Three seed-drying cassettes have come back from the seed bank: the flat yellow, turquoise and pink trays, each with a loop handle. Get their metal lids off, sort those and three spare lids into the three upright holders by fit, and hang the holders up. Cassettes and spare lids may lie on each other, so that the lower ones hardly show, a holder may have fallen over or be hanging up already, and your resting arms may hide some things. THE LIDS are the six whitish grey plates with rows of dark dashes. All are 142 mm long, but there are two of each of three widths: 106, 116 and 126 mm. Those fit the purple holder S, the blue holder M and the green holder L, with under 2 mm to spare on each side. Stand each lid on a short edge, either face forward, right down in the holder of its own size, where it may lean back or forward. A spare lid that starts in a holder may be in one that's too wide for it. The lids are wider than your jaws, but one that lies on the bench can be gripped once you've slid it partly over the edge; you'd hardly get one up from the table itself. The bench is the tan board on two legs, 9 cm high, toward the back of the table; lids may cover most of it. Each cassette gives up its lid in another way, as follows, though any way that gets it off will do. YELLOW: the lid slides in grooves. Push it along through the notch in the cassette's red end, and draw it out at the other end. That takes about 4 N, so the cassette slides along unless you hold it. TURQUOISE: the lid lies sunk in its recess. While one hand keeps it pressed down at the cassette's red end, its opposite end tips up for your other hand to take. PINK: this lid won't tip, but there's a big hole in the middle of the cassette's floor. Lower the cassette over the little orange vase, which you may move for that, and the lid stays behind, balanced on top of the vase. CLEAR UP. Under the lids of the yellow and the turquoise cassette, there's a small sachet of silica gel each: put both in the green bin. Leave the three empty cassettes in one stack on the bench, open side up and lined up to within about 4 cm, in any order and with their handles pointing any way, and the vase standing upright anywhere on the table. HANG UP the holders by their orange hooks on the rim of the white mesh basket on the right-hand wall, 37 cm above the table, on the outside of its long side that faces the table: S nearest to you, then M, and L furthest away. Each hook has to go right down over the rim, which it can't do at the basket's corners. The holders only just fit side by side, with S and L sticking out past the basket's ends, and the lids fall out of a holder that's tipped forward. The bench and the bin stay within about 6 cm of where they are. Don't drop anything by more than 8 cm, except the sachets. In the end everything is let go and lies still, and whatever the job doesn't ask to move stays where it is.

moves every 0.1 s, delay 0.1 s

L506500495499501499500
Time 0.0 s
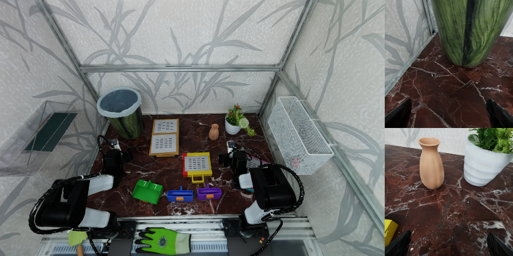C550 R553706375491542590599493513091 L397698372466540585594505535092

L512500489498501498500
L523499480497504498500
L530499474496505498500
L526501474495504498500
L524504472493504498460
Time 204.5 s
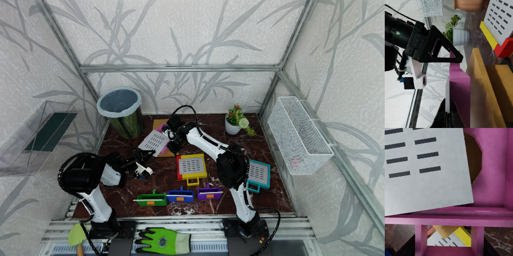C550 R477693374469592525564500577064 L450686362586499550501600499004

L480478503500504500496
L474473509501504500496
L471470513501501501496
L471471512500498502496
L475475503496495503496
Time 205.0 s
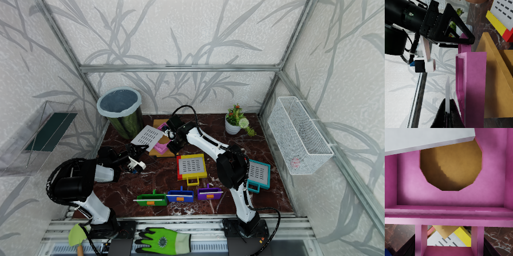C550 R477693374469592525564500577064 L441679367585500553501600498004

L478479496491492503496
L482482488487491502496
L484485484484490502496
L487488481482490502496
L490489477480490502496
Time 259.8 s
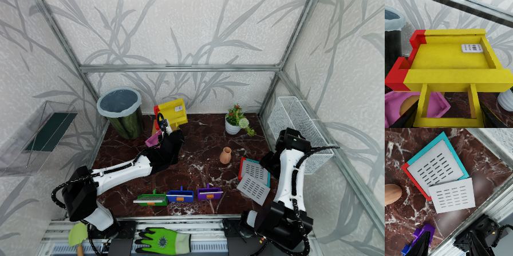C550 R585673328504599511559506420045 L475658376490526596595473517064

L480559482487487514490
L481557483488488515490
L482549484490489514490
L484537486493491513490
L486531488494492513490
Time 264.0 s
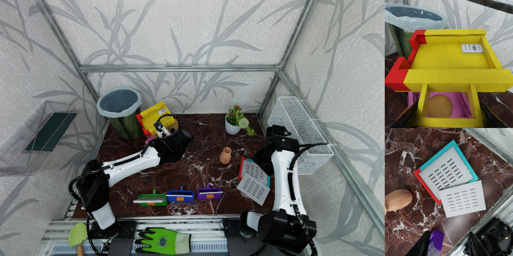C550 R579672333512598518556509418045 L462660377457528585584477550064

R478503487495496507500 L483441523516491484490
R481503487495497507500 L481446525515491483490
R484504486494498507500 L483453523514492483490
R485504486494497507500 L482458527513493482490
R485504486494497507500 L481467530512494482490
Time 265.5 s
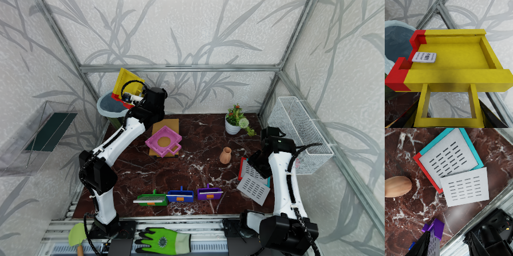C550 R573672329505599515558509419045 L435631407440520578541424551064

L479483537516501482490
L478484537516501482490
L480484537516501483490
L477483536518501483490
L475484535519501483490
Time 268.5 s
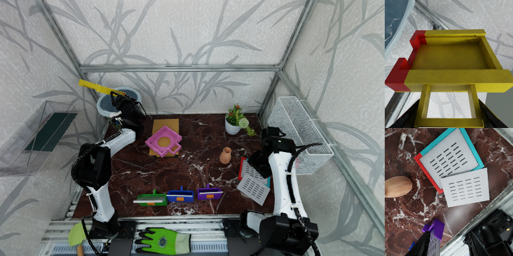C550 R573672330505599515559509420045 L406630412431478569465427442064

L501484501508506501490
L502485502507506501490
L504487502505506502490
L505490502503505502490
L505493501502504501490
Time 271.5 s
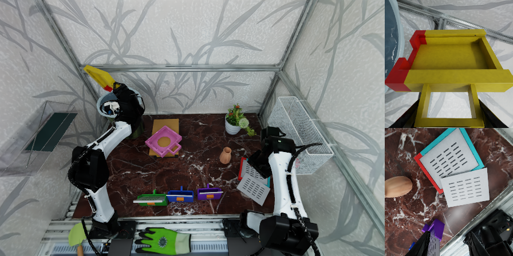C550 R573672330505599515559509420045 L410626418439492579486403479064

L530493476479501518490
L530495472479500518490
L530503470478499519490
L529511470477498520490
L529517469476498521490
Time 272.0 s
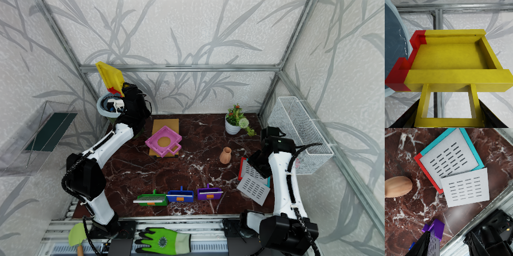C550 R573672330505599515559509420045 L423622409445499583504400502064

L529518469476498522490
L528517468477498522490
L527515467478498522490
L526517466478498523490
L525519466478498523490
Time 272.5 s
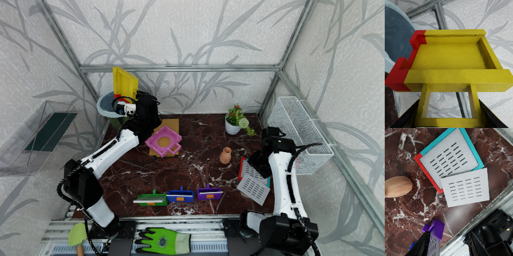C550 R573672330505599515559509420045 L438626398449508585526406524064

L514516475483496519490
L512518476484497519490
L514519475485497519490
L510515479488497516490
L514519477487499517490
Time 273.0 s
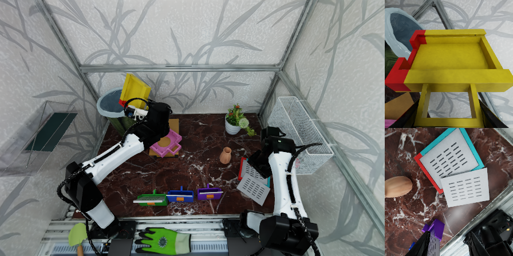C550 R573672330505599515559509420045 L448632389450514586543418538064

L514524477486499519490
L509521481488498517490
L512528482487499517490
L512535483486500518490
L510534486487499517490
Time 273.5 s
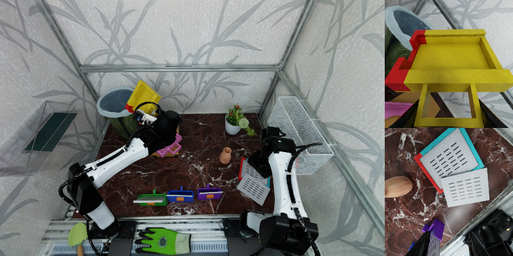C550 R573672330505599515559509420045 L455637383454519587556430545064

L512542487486500518490
L512549487485500520490
L510547488486501519490
L511550487485502520490
L511551487484502520490
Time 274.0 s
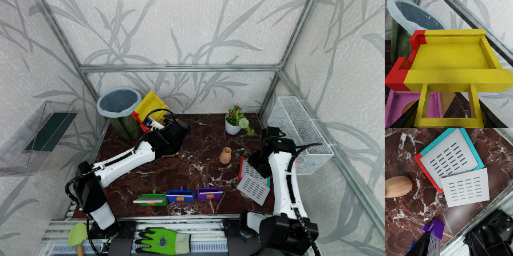C550 R573672330505599515559509420045 L461649378456526586566445551064

L510548488485502519490
L511551487484503520490
L510550485484503521490
L508545486485503520490
L507544487485503520490
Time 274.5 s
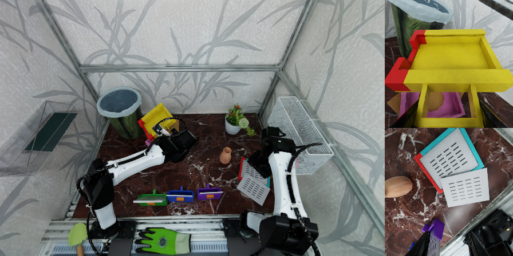C550 R573672330505599515559509420045 L467664374457534583576465554064

L504539489487502519490
L502533490489502518490
L502528492491502517490
L501521493493501514490
L500518495494501514490
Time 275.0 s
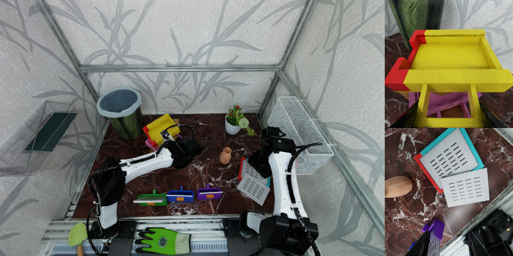C550 R573672330505599515559509420045 L469675370456541580582482555064

L500517496495501514490
L501515497496501513490
L501513497497501513490
L501513497497501513490
L501512497497501513490
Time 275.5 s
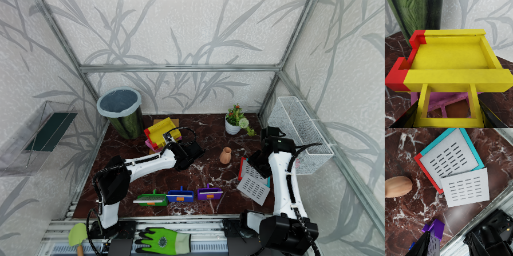C550 R573672330505599515559509420045 L470680369455543578583489554064

L500510497497501512490
L500507498498501511490
L499504498499500510490
L499504499499500510490
L499504499499500510490
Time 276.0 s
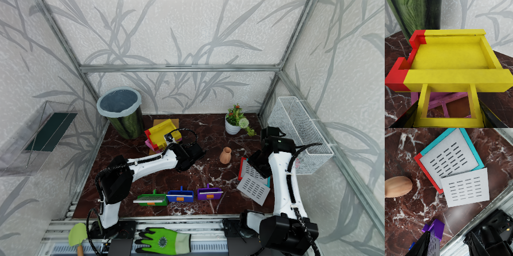C550 R573672330505599515559509420045 L470682369454544577584492554064

L499504499499500510490
L498503498500500509490
L497499499501500507490
L497494500503500504490
L497494502503500503490
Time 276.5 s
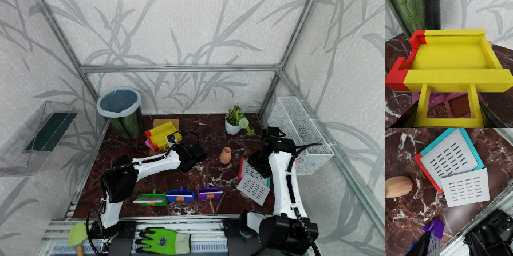C550 R573672330505599515559509420045 L471685368452543576584499554064

L498495502503500502490
L499497501
hold
hold
hold
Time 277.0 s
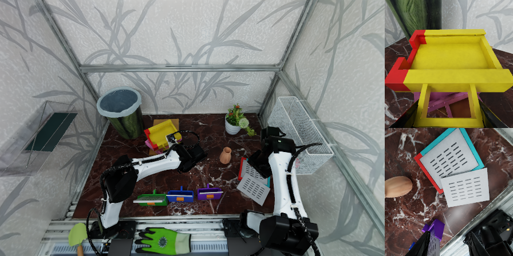C550 R573672330505599515559509420045 L470683368451540577584500554064

hold
hold
hold
hold
hold
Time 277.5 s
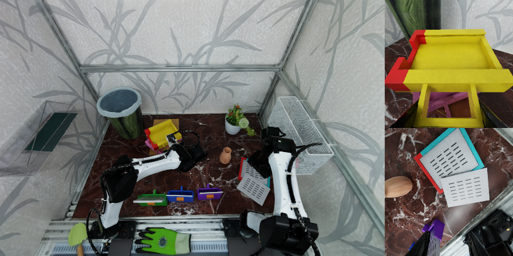C550 R573672330505599515559509420045 L470683369451539578584499554064

L498501499
hold
hold
hold
hold
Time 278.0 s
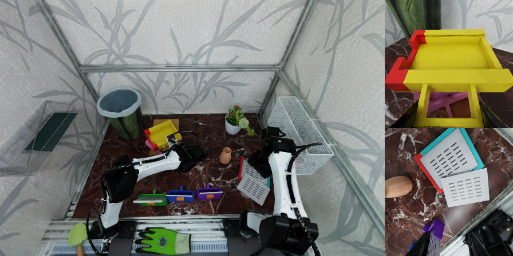C550 R573672330505599515559509420045 L470684368451540578584500554064

L500502500
L500505500
L500511500
L500516501
L500518501
L501518501
L501514502499499500490
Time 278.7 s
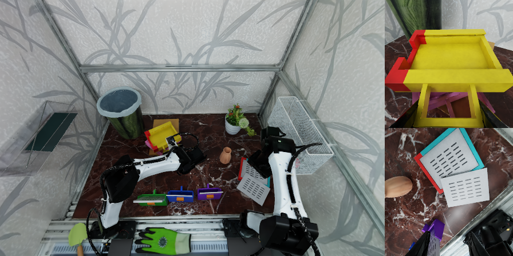C550 R573672330505599515559509420045 L470687368451540578584500553064

L501511502
L501510502499499501528
L501510501499499501528
L501510501498499501519
L501511501
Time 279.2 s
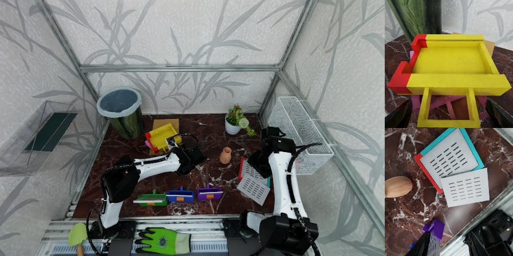C550 R573672330505599515559509420045 L469688368451539578584499554090

L501509501
L501504501
L503496498501499497500
L505490494502499496500
R501503504501504495500 L507483488501499496500
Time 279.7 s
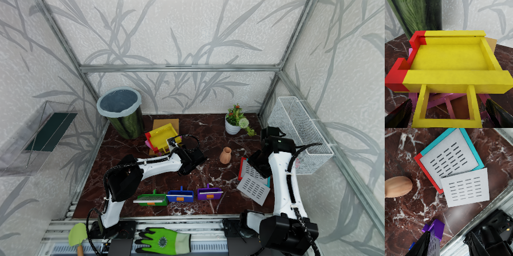C550 R573672330505599515559509420045 L470690368450539577584500554090

R502506508503508490500 L510477481499499497500
R495513517507508483500 L500472484498497495500
R491520523510509479500 L486471488497495493500
R488522525513508479540 L467479494495492492500
R491517527515509479540 L456478498495490489500
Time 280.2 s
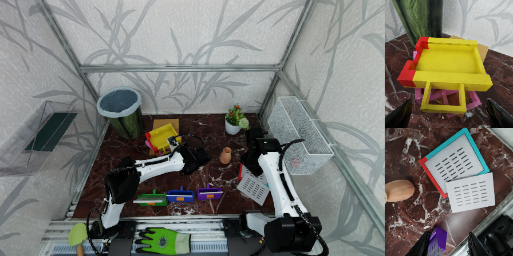C550 R567676334518596519561505421055 L472681365450540577582494556090

R496514525515509482526 L454480500496490489500
R495514524515508482507 L453487499496491490500
R494516521514507482500 L456494498496491490500
R492516520514506483500 L458498499496492490500
R488518521516505481500 L460496500498491490500
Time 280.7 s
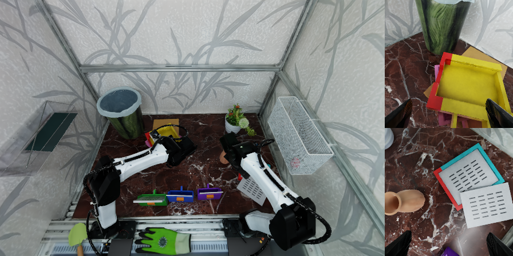C550 R559683342536588532561504421091 L455673367444546569572486568090

R486520522518505480500 L460495500499492490500
R492514517515505484500 L474497498499495492500
R493514517516505483500 L487500497498498494500
R492513518518504482500 L499503497498501495500
R487519519519502478500 L501505496497502496500
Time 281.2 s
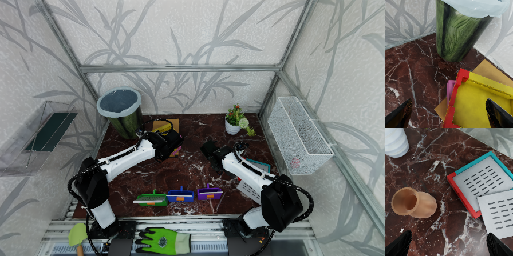C550 R551690348549576542562504421091 L442671368440549563563480575090

R486522520520501477500 L501504496498502496500
R489519521522502477500 L501504496497502497500
R492513520522501479500 L501502496498502497500
R496504517520501484500 L501500498
R497498517519500486500
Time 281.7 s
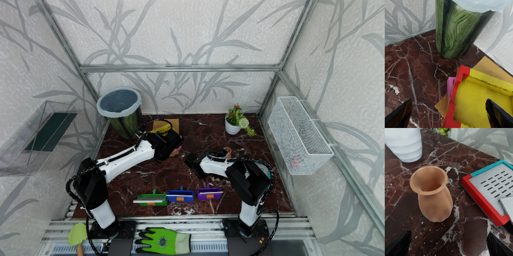C550 R542704355565553555564501423091 L443672367443552563564480574090

R497496516517499488500
R497500512514499487500
R499501509511498487500
R500497507509499490500
R502496505508499491500
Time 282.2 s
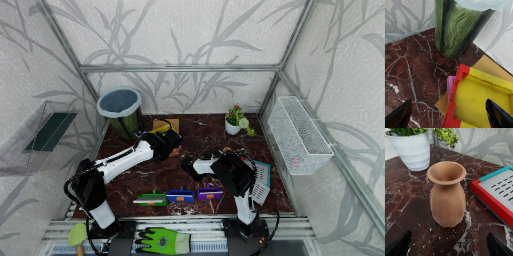C550 R539708360569539561565504424091 L443672367444553564564479574090

R502496504507499491500
R503499503505498489500
R504501503504498489500
R503500503504498490500
R503497502504498491500
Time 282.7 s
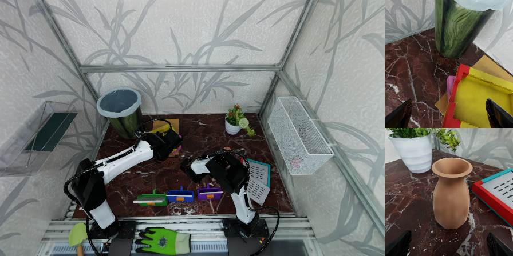C550 R539710361571533562565503424091 L443672367444553564564479574090

R503494502504498493500
R503493501504499494500
R503493500503499494500
R504493500503499493500
R505494499502498492500
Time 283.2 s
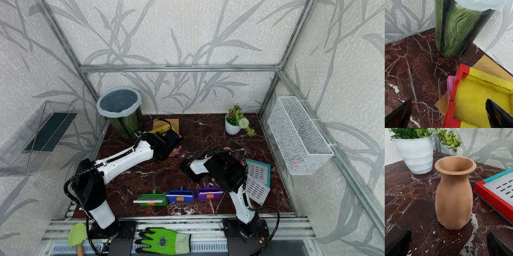C550 R538710362571531563565504424091 L443672367444553564564479574090

R505495498501498493500
R504496497500499495500
R504499497499499496500
R503500497
R502501498
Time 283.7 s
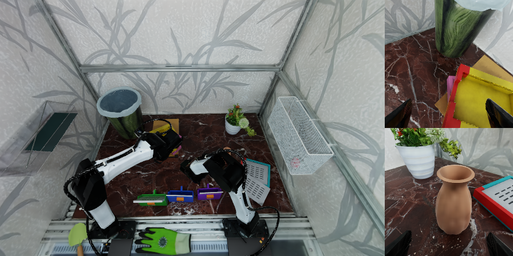C550 R539709362572526565566502425091 L443672367444553564564479574090

hold
hold
hold
R503501502497500498500
R506502505495499496500
R511504509495499496500
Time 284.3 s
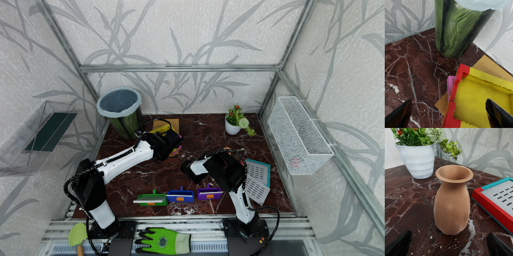C550 R540709362572525565567499426091 L443672367444553564564479574090

R515506514497499498500
R517504519
R515500523503501504500
R511496527506500507500
R509495528508500508500
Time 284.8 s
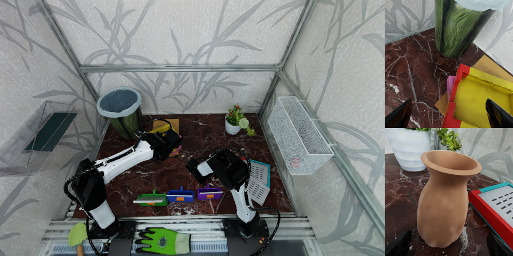C550 R548714364574526562567486427091 L443672367444553564564479574090

R507494524511501509500
R504492522513502511500
R499491518512501510500
R498491513510501509500
R498491510508500507460
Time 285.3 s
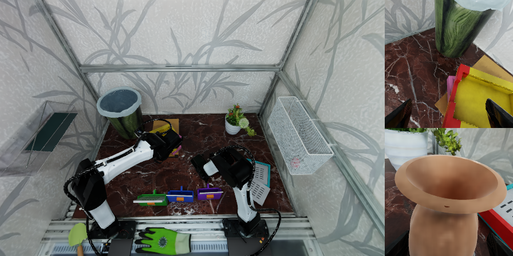C550 R551715368574525563566492425091 L443672367444553564564479574090

R498491509507501507460
R499491508506501506480
R499491508506501506487
R498492508505501506487
R497494507504500505487
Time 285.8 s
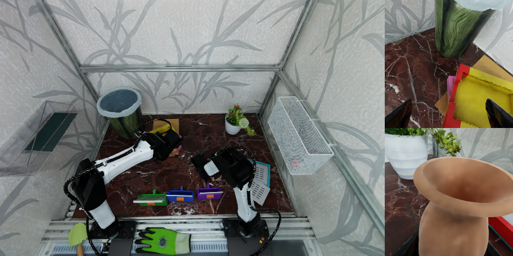C550 R552714369574525563566496425064 L443672367444553564564479574090

R497492504502500504490
R497488503
R498478503499499501490
R498470504497498499490
R492474516493494497490
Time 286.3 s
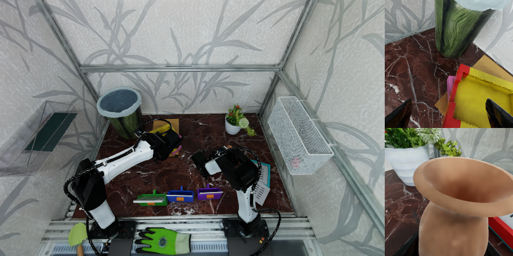C550 R551709371572526564566502425064 L443672367444553564564479574090

R486481528489491496490
R487492524489492496490
R485498529492492497490
R483502534495491498490
R480503543497490500490
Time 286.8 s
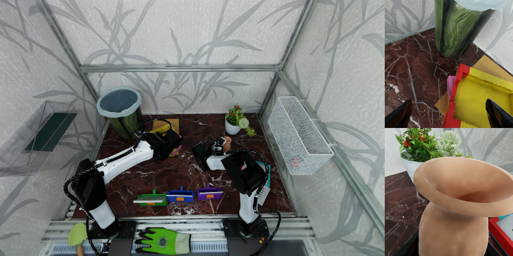C550 R547701379568529568572495430064 L443672367444553564564479574090

R484506535498492500490
R483507536498491500490
R481508539499490500490
R479508547500488501490
R482507538501490501490
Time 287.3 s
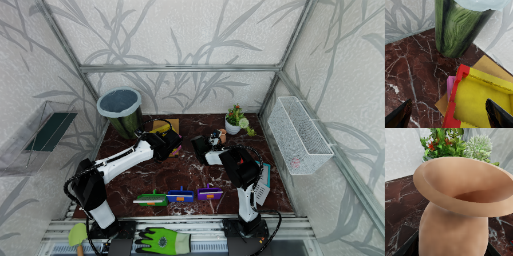C550 R542701392561530573578494437064 L443672367444553564564479574090

R483508538502490501490
R483509537503490502490
R483510539503491502490
R485509534503491502490
R486507528503493502490
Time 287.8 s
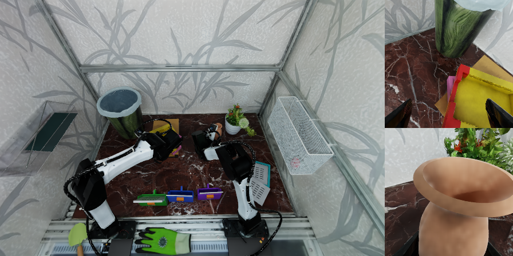C550 R538703405554530579583496445064 L443672367444553564564479574090

R488507523504494502490
R490507521504495502490
R492508519504495502490
R493508518503496502490
R493507517504496502490
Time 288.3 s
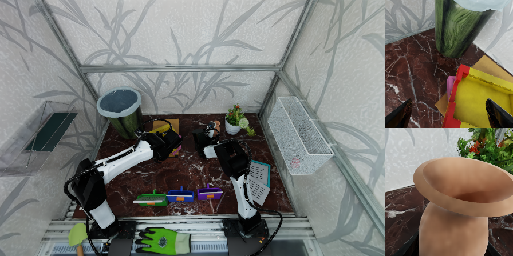C550 R536704411550528582586497449064 L443672367444553564564479574090

R492506517504496502490
R492507516504496502490
R493507514503496502490
R493506511503497502490
R494505509502498502490
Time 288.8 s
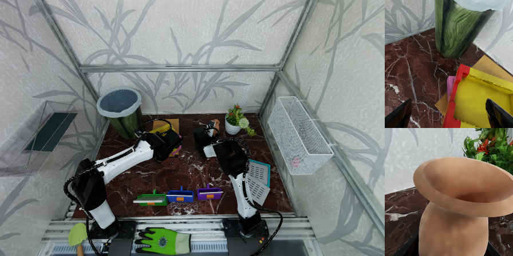C550 R536705414548527583587498450064 L443672367444553564564479574090

R494504508502498502490
R494505508502498502490
R494506507502498502490
R495506505
R497503503
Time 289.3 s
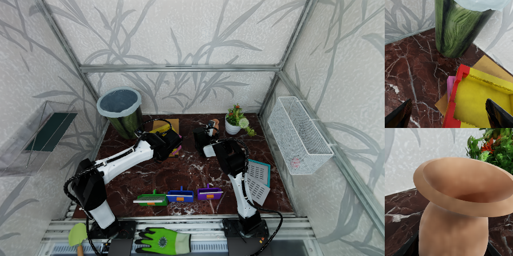C550 R535706416547527584587500451064 L443672367444553564564479574090

R498499502
R499497502
R499498501
hold
hold
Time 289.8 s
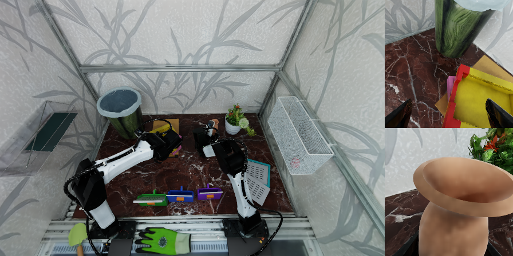C550 R534706417546526585588502452064 L443672367444553564564479574090

hold
R500504499
R500507499500500499490
R500513498
R499519497
R500519497
R500518497
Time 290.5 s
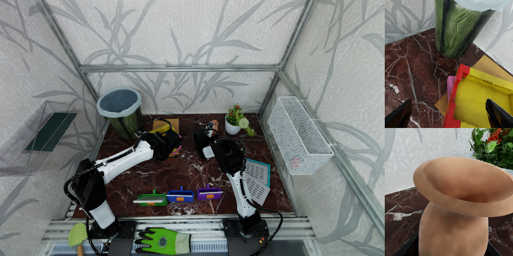C550 R534710417546526585588502452064 L443672367444553564564479574090

R500511497
R500506497
R500503497499500499528
R500502497499500499528
R500503496499500499520
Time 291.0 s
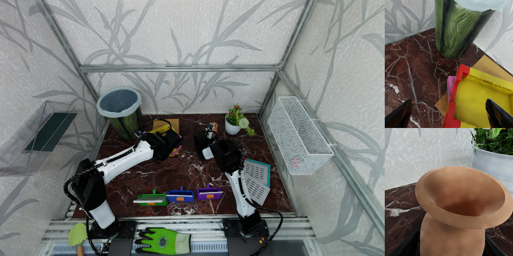C550 R534713417546525585588502452081 L443672367444553564564479574090

R500504496
R501504496
R502504496
R500503490499502499500
R498501485
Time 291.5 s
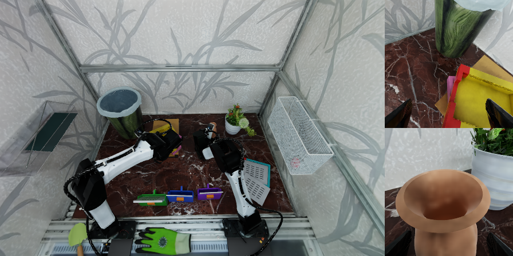C550 R534713417546525585588502452091 L443672367444553564564479574090

R491495475500503500500 L509504498497503498460
R483487468502502501500 L519507495494507495460
R481476465502501503500 L533510492492512491460
R484467467502500504500 L545512489490517488480
R492467476502501505500 L543510490491516487490
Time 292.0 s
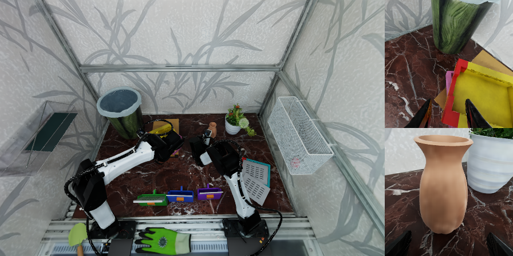C550 R530715406546527584588498453091 L447673365448556565568481571037

R505467476499502504500 L544509490492516486500
R515469473495501503500 L545507490492517485500
R518471472494501502500 L543505490493516485500
R521467478494500502500 L544504490493517484500
R523469482493500501500 L545503490493517483500
